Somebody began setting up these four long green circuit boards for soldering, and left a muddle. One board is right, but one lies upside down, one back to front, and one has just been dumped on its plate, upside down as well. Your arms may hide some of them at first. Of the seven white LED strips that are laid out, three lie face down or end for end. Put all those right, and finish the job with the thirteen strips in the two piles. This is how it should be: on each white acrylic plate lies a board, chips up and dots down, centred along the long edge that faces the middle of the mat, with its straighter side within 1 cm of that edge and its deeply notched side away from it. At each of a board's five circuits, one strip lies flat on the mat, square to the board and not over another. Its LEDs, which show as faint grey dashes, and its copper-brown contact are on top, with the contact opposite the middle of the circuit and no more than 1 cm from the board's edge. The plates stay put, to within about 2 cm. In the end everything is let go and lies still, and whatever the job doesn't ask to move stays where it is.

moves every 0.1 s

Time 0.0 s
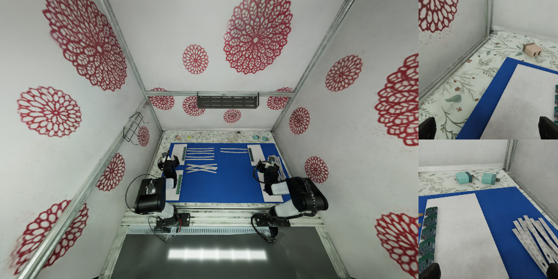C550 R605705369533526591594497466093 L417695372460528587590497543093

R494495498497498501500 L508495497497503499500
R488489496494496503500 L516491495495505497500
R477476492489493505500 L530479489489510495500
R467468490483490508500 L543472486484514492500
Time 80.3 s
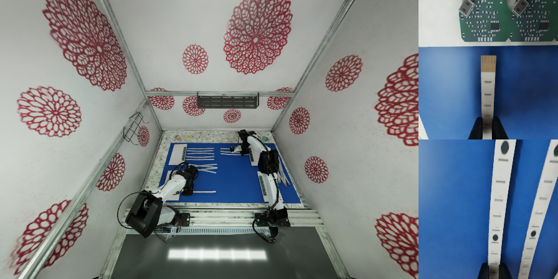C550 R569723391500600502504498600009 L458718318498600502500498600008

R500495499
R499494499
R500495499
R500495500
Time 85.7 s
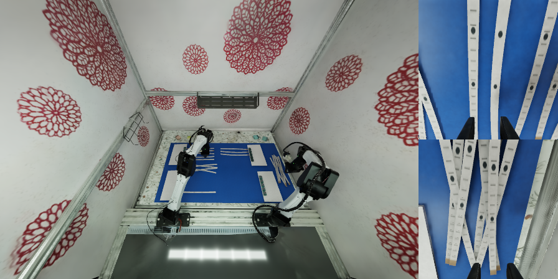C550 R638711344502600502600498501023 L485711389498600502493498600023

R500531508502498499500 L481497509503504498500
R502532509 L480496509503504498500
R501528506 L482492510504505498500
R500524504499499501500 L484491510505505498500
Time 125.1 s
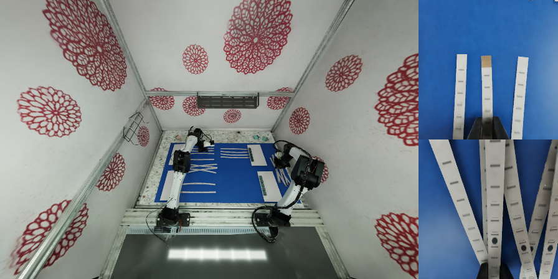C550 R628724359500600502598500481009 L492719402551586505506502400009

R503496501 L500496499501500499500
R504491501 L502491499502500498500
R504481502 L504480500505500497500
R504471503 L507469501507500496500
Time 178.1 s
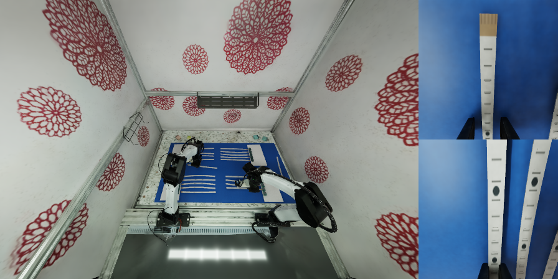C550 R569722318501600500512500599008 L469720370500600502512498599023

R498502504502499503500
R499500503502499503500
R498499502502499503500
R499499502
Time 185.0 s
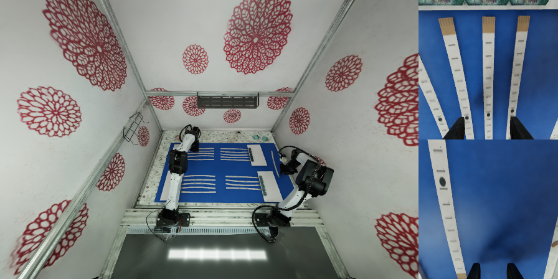C550 R635723346502600502599498487023 L463712404499598519503481598052

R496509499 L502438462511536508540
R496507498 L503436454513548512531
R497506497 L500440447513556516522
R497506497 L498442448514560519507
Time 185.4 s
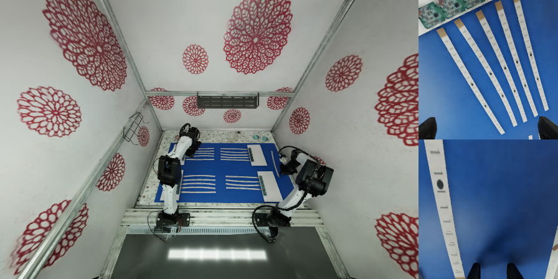C550 R635724346502600502599498487023 L465692385501596527546475585092

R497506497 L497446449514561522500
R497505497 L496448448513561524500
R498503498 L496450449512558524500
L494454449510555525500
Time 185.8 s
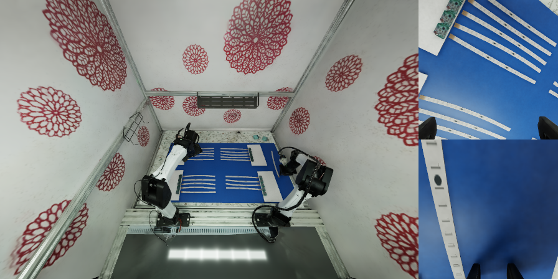C550 R635725345502600501599498487023 L467673366504592540589478541092

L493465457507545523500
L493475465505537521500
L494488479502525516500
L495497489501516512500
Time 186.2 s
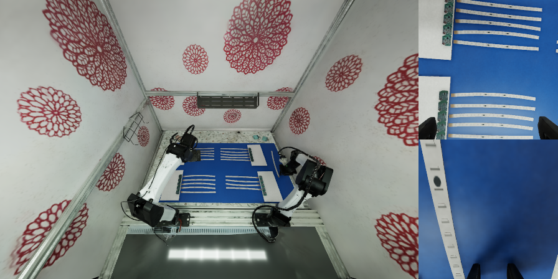C550 R635725346502600502599498487023 L468664354506589544599490507092

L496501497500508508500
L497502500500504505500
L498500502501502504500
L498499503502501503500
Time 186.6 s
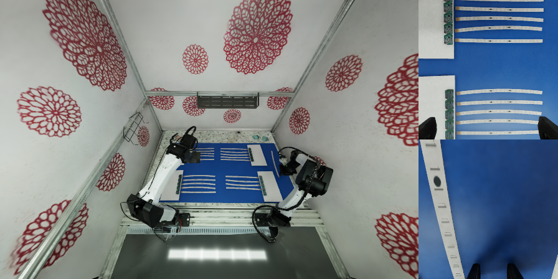C550 R635725346502600502599498487023 L467665352505590543600495500092

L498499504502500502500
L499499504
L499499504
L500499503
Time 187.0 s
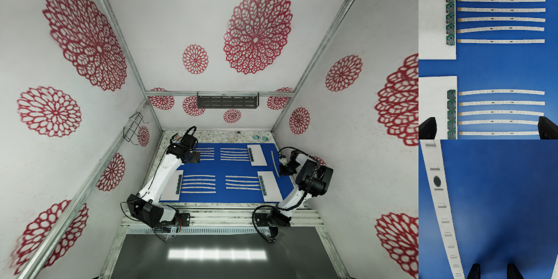C550 R635725346502600502599498487023 L467665352503590543600496500092

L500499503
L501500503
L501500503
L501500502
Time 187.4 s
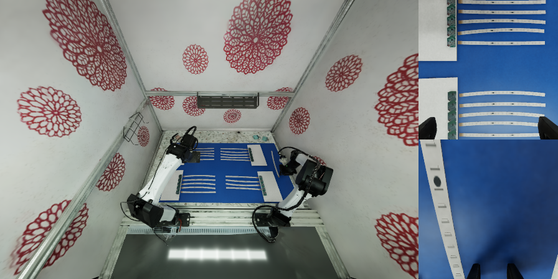C550 R635725346502600502599498487023 L467664353503590544600497500092

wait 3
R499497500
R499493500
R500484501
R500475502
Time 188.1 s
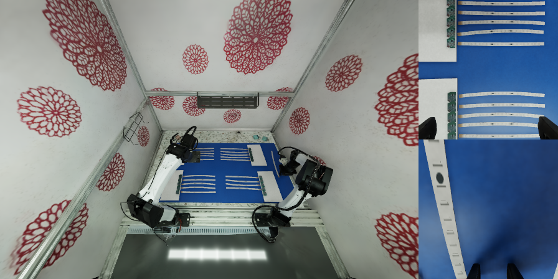C550 R634724345501600500599499487023 L467664353503590544600496500092

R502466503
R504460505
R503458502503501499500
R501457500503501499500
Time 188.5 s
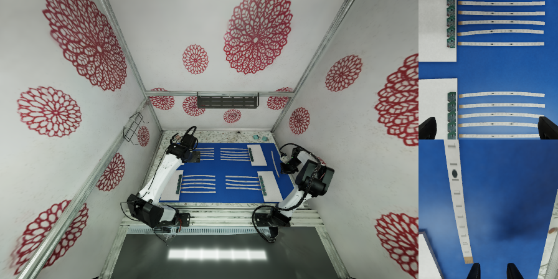C550 R634717345501600499599499487023 L467664353503590544600496500092

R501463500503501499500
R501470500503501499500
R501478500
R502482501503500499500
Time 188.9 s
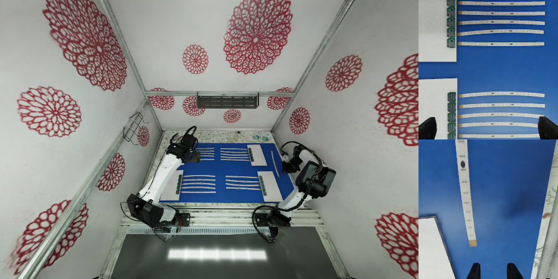C550 R633713344500600498599499487023 L467664353503590544600496500092

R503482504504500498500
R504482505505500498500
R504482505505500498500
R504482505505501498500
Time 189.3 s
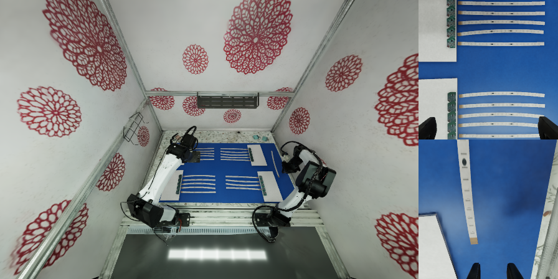C550 R633713344500600497599500487023 L467664353503590544600496500092

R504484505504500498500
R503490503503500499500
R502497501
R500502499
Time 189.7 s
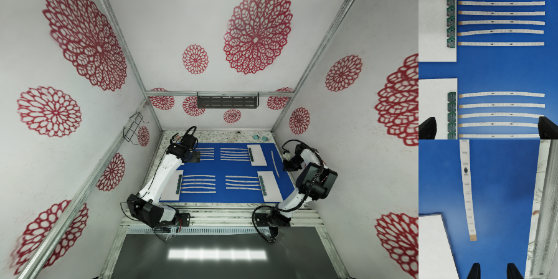C550 R634708346502600502599498487023 L467664353503590544600496500092

R500502499
R500502500
R500502500
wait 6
R499504503
R498506506
R495510514
R493514521
R491517528
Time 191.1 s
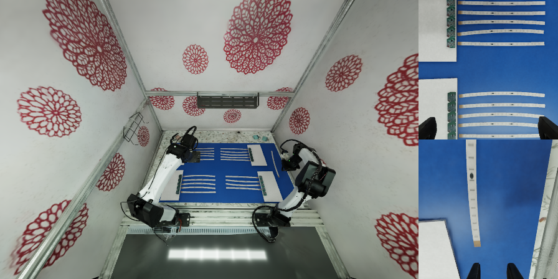C550 R632711348501600500599499489023 L467664353503590544600496500092

R491516531
R493515531502503499500
R493515531502504499500
R495516527502504499500
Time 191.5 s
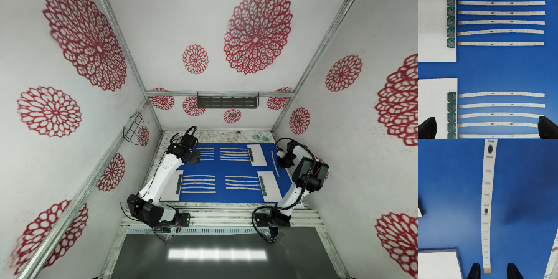C550 R629715355501600500599499490023 L467664353503590544600496500092

R496517524502504499500
R499517517503503499500
R502517514503503498500
R502516510503503499500
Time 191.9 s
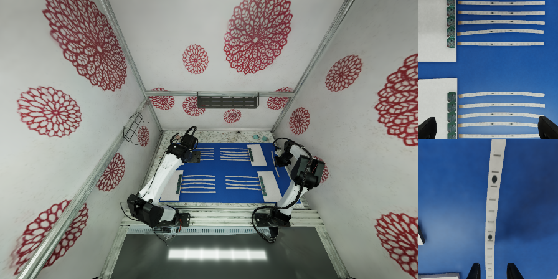C550 R629719361502600503599498488023 L467664353503590544600496500092

R500517505
R498518500499502500500
R497517498
R497515498497501501500
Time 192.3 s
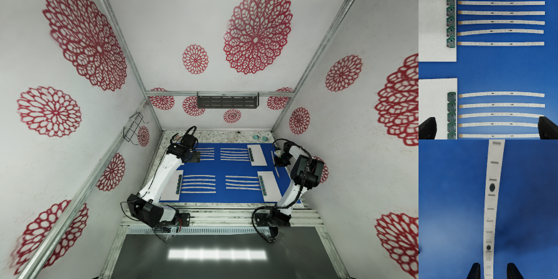C550 R629721362502600504599498487023 L467664353503590544600496500092

R497514497497501501500
R498512498
R498509499
R498508499
